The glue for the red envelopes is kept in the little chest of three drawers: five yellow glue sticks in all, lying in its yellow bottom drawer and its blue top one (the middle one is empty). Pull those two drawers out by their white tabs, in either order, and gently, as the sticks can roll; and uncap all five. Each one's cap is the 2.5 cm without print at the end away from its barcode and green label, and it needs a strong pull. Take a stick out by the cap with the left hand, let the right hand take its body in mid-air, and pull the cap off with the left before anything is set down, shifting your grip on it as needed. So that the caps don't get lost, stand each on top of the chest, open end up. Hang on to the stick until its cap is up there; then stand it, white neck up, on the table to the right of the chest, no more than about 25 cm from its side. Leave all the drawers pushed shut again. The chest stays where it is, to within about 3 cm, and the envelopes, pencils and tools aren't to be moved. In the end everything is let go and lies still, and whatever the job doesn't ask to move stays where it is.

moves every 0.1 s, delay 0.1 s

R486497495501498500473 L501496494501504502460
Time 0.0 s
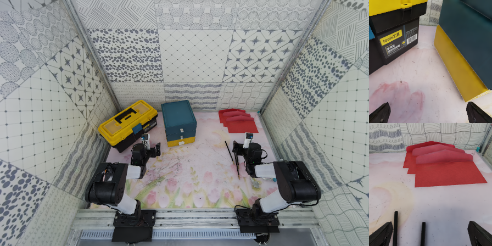C551 R588702376507542590600502491087 L446703372511542590599491492088

R472494489503495500473 L501491488503508504460
R462490485504494500485 L503488482504511505474
R475486490505497501500 L502487486504510504493
R477484494506500501500 L503488487503510504500
R474488494505501501500 L505491486502511505500
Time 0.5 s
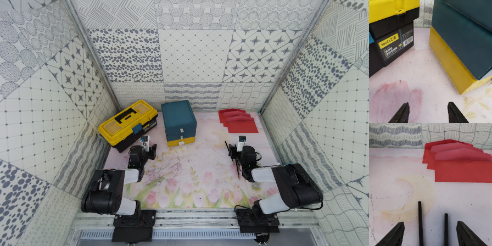C551 R576702371499541591600501501060 L447700368517539590599495484043

R465491491505500501500 L505491482502512506500
R477490494505501501500 L504493486501510505500
R480490496505503502500 L505494485501510505500
R477492496505503502500 L506496484500510505500
R466493493505502502500 L506494482500511506500
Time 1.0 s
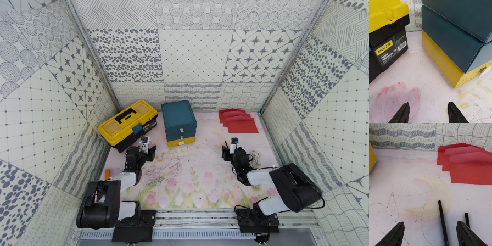C551 R562701367494539592600501506060 L447696363524538589597501474043

R475495496504502501500 L505495486500508505500
R478493499504504502500 L505497485499509505500
R474491502505504502500 L506498484498509505500
R463490501506502503500 L507495482498510506500
R472491502505502503500 L506495486499509505500
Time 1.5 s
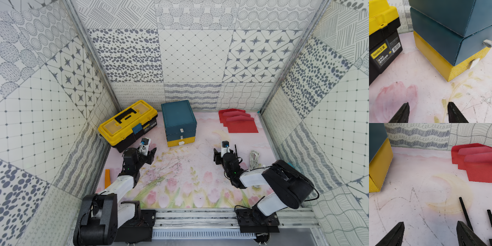C551 R547703363490538592599499511060 L449693358529539587594507465043

R475492501505503503500 L507495486498509505500
R472492501505504503500 L508494485497510506500
R463494499505502503500 L509488484498511507500
R472493501504502503500 L507486489499509505500
R474494501504503503500 L510488488497510506500
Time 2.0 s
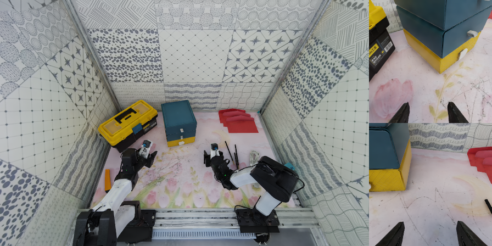C551 R533704361486536592599499516060 L451691353534543583589513457043

R471495500504503503500 L512491486495511507500
R462498499504502502500 L515488484495512508500
R471497499504502502500 L512489487496510506500
R473498501504502502500 L514491487494510506500
R471499500504502502500 L516493487491511507500
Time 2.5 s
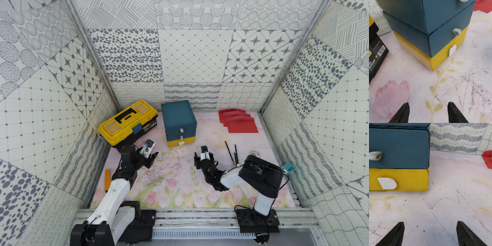C551 R521705359484534593598498518060 L454688350538551577584516448043

R462501500504501502500 L519489486490512508500
R470499499503501503500 L512492490493509507500
R471500500503502503500 L511497491490507507500
R471502500503502502500 L512500492488507508500
R467505500503501501500 L515496494488508508500
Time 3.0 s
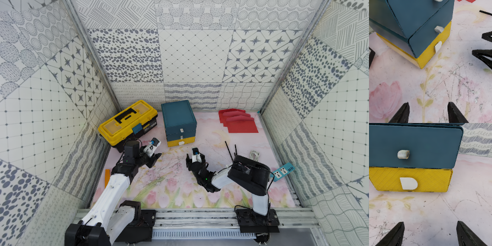C551 R508707358482531593598499520060 L460684348543562566575516436043

R471505498 L511494496491506507500
R481503500 L511496497489506506500
R489501502502502501500 L513497499487506506500
R492501502 L514496501487507506500
R495501501 L510496499490506505500
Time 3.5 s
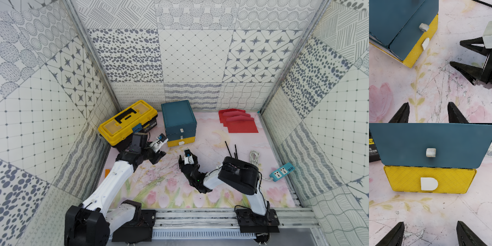C551 R499709357479530593597498522060 L467682350544573553568512428043

R495499501 L507498497491504504500
R497498502 L506499497492504503500
R498498502 L507498499492504503500
R498498502 L507497501493504503500
R498498502 L507496501493504502500
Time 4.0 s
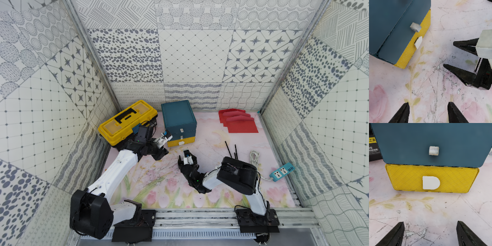C551 R498709357479530593598498522060 L470681351543579543565507424043

R499498501 L506497500494503502500
R500499501 L503498497495502501500
L502498495497502501500
L501497496
L501496497
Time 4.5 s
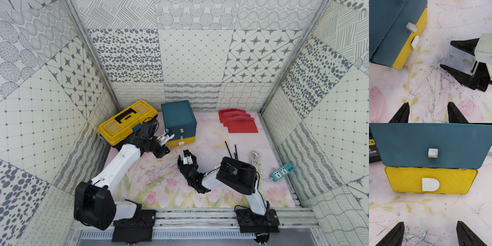C551 R498709357481529594598498520060 L471682351542582539563504423043

L501496498
L501497499
L501499499
hold
hold
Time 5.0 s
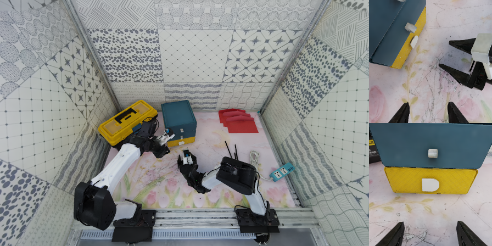C551 R498709357481529594598499520060 L471681351542582538563504422043

hold
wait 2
R497505514
R495510527
R492514537
R494515543
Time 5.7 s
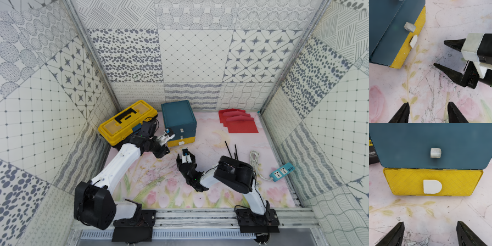C551 R496712363482528594598500519060 L471681351542582538562504422043

R492510538
R489506534500496499500
R489503527500496499500
R490503524499496498500
R494505517498496497500
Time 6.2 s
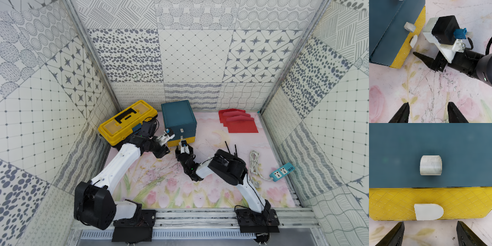C551 R493713378482527595598502518060 L471681351542582538562504422043

R496506513498496496500
R498508506498497496500
R499508503498497496500
R499507501498497497500
R500506500498497497500
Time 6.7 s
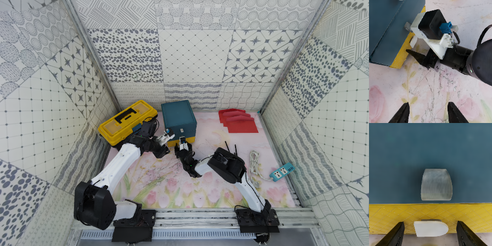C551 R492714381481527594598501519060 L471681351542582538562504422043

R500506501499498497500
R501505501499498497500
R501505501499499497460
R501503500499499498460
R500502500499499499460
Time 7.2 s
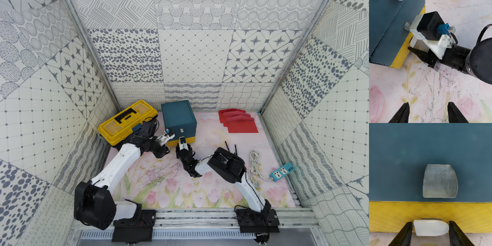C551 R493715381481528594598500520036 L471681351542582538562504422043

R500502499499499499465
R500502499499499499464
R500502499499499499464
R500502497
R501502495
R502502489
R504502484
R507502475
R509502470
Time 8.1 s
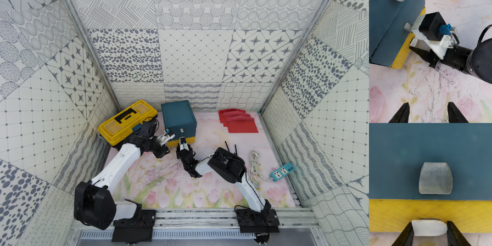C551 R493715379480528594598500521036 L471681351542582538562504422043

R510502464
R511501461
R512501457
R513501456
R513501455
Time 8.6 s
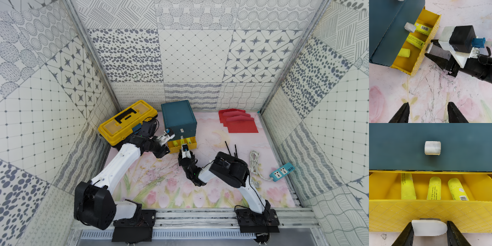C551 R497715366480528594598500521036 L471681351542582538562504422043

R513500455
R513500457
R512500458
R512499462
R511499464
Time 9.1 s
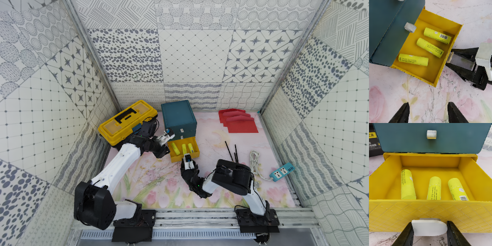C551 R500715350480528594598500521036 L471681351542582538562504422043

R510499469
R509499473
R508499479
R506499484
R505499489
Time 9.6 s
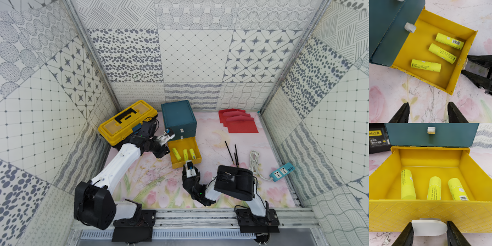C551 R502715342480528594598500521036 L471681351542582538562504422043

R504499491
R504499492500500499524
R504498492500500499524
R504498492500500499522
R504495495
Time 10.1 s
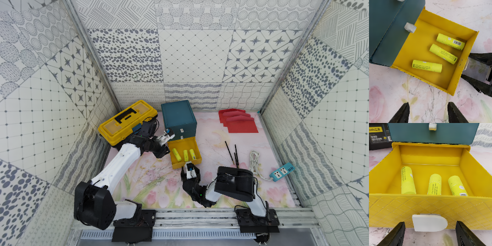C551 R503716340480530593597497522059 L471681351542582538562504422043

R503492498501502503500
R501491500501502504500
R501492501502502503500
R503494496501502502500
R504496492
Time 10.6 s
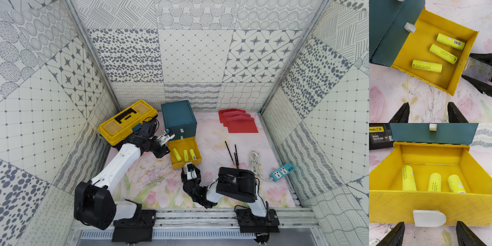C551 R503715340480529593598498522059 L471681351542582538562504422043

R503496490
R503497491
R505498492
R505499492
R505499492
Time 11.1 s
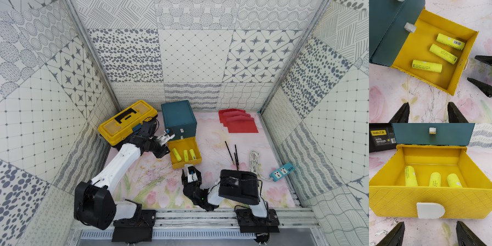C551 R504713335479529594598499522059 L471681351542582538562504422043

R504500493
R504501496
R504501499
R503501501
R502501501
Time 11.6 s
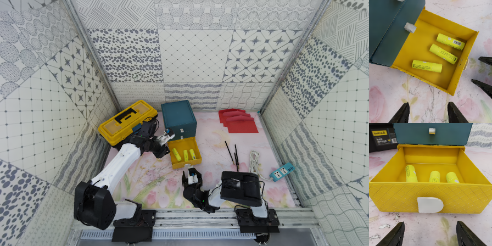C551 R504713334480529594598499522059 L471681351542582538562504422043

R502501501
R502501501
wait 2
R510489501500501501487 L502502500501505503500
R519477501499501503487 L505504501502509505500
R525467501499501505492 L506506501503513507500
R525465506499500505500 L506508501504515509500
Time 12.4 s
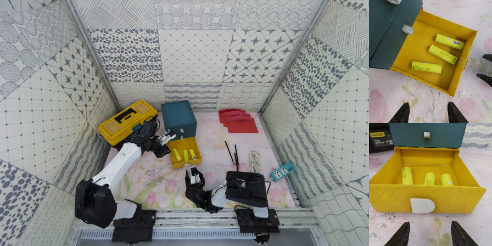C551 R509706333480528594598502520046 L473681352543583536557506418043

R527471510498499503500 L504508501504515510500
R526477512498498501500 L504508501504515511500
R525480514498495499500 L503509501504515512500
R522481516498493498500 L502510500504516512500
R522483517498492497500 L502510500504515512500
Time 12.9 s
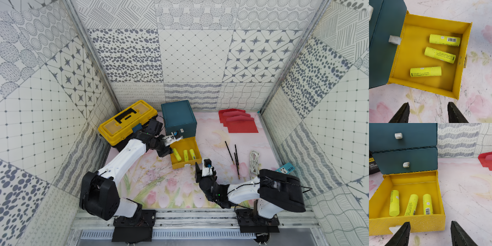C551 R523692339481526595598510516046 L477683353542585533539515409043

R520484518498490497500 L502510500504515512500
R519486519498488496500 L503510500504516513500
R516489518498488496500 L502510500504515513500
R515490518498486495500 L501510500503515513500
R514492519498484495500 L501510500503516513500
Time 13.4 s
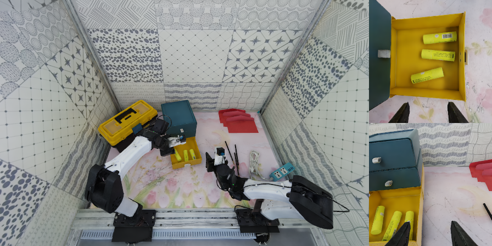C551 R536683349479525594598512519046 L481686355539587530519524405043

R513493518498484495500 L501510500503515512500
R512495517498483495500 L501510499503515512500
R511495517499481494500 L501511499503515513500
R513491520500481495500 L501510500503515513500
R513487520501479496500 L500510500503515513500
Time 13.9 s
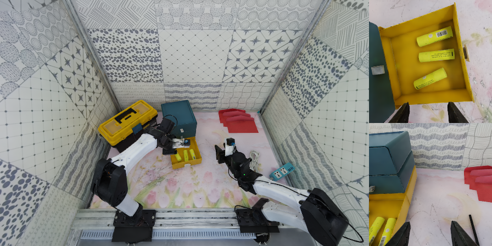C551 R550681359475529592597508524046 L485688356535590527497530405043

R511482521503477497500 L499511499503515513500
R511480520504476497500 L499511499503515513500
R511482519504475496500 L500512499503517514500
R510488516503474495500 L500512500504517514500
R506491512503476496500 L499511499503515513500
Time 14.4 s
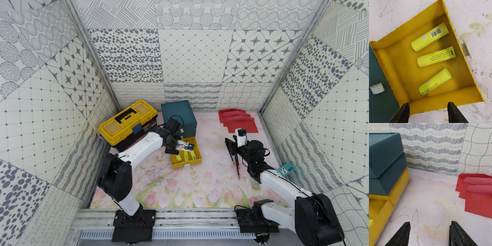C551 R565677370464530588593504537046 L488691358530592526475534409043

R495493504503480497500 L498512499503517514500
R487493499503484499500 L499512500504519515500
R485493498503488499500 L500514500505521516500
R488492500503491500500 L499515499505522517500
R491492502503492500500 L497515499505523518500
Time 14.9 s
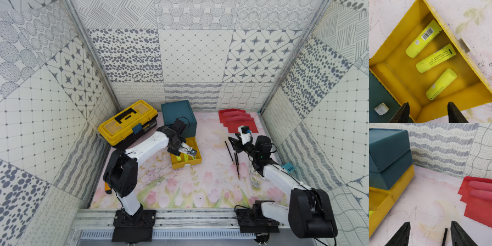C551 R566677370454531583588503547046 L491694358523594526450534421043

R492491503503493500500 L496515501506523518500
R494493503503495500500 L495514501505522517500
R496496501502497500500 L494514501505520516500
R498499500 L493511501504517514500
L492511500504516513500
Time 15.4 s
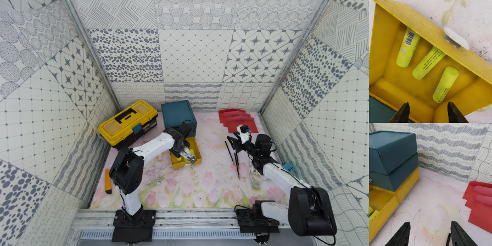C551 R564676370449530581585502553046 L493698359515595527426529439043

R500498501 L491512499504516513500
R501498501 L491514498504515513500
R501498501 L490514496502511511500
L489514494500507509500
L489512495498503507500
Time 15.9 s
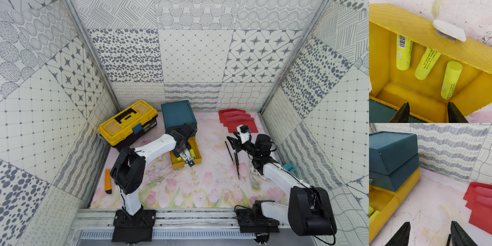C551 R564675371449529581585501553046 L494699360513594531416527453043

L489511494498501507500
L490511494498501506500
L490510494498500506500
L491509494497500505500
L493507495498500504500
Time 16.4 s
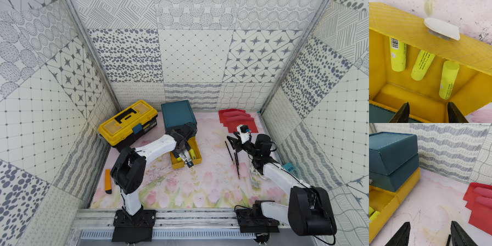C551 R564675371449529581585501553046 L492701359510595531414524454043

L496504496
L497502497
L499500498
hold
hold
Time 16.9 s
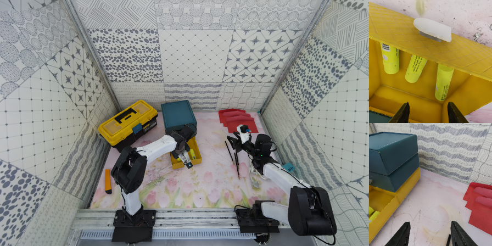C551 R564675371449529581585501553046 L491702359508595530414521454043

hold
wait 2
L498506499494500504500
L497512497488500510500
L496517496483500514500
L493517495481500516500
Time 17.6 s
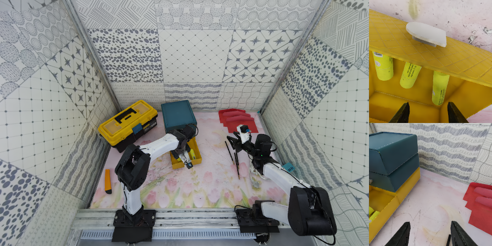C551 R564675371449529581585501553046 L492706359501598521412511453043

L489516491480500516500
L487515489480500517500
L486515489484500513500
L485515489488500510500
L486514490493500506500
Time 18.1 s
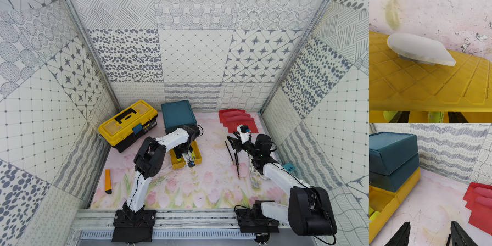C551 R564675371449529581585501553046 L491714358485599501412487454043

L489514494496500503500
L491511495497500502500
L494508498
L496504501
L496503502
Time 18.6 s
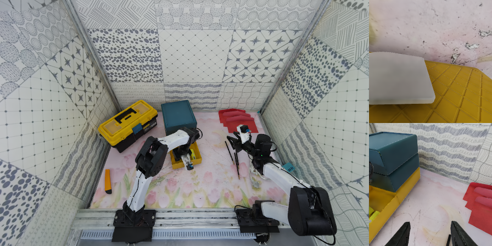C551 R564675371449529581585501553046 L489717356482598498412484455043

L495503501
L495503501
L496503501499499501460
L497502500499500501460
L498501499500500501477
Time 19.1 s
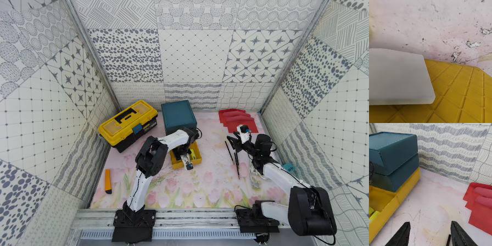C551 R564675371449529581585501553046 L489718356482598498412483455024

L499501499500500500477
L499501499500500500477
L501489499
L503477500
L505463500502500498490
L508451501505500496490
L507455500505500496490
L508448499507498492490
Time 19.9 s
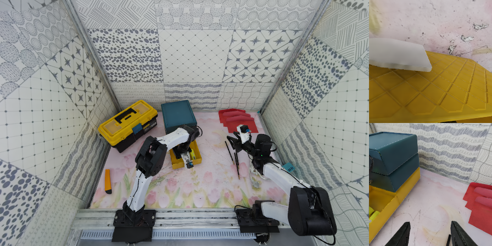C551 R564675371449529581585501553046 L489712357482598498412483455024

L511442499508496488490
L512443496505492483490
L514446494502490479490
L514451492498488476490
L514454492496486474490
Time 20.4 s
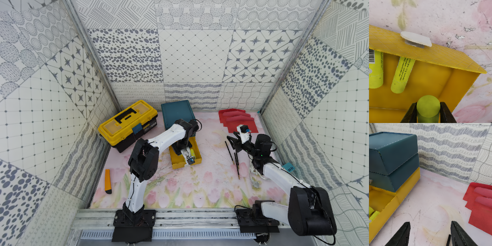C551 R564675371449529581585501553046 L491698356497600500414497449024

L515453494496486473490
L518450494496486472490
L520446494496487471490
L521444494496487470490
R489490497502494501500 L522442495496488470490
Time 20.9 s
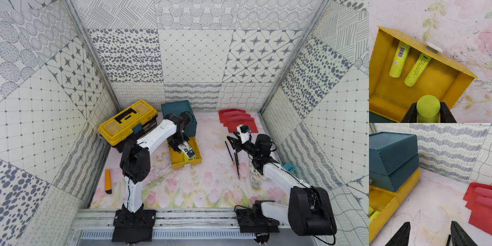C551 R564675371449529581585501553046 L493688355523597494426514435024

R478480494505488502500 L523440495495488470490
R467468490508482502500 L524438496495488469490
R458461485510477503500 L524436496495488469490
R455458481510475503500 L523433496494489469490
R456458479510474503500 L524430497495489469490
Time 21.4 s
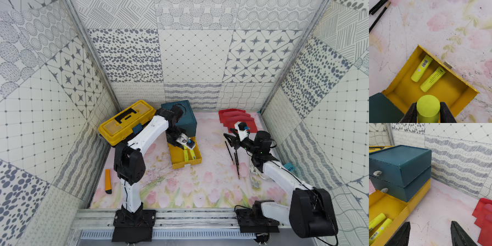C551 R553663369435519573575498567046 L497676356551586491443526422024

R456460478509473502500 L524427498494490469490
R456461478509473502500 L524425498493490469490
R455465480509473502500 L524421499493490468490
R455471482508473502500 L523420499492490468490
R458482487506475501500 L522421500492491470490
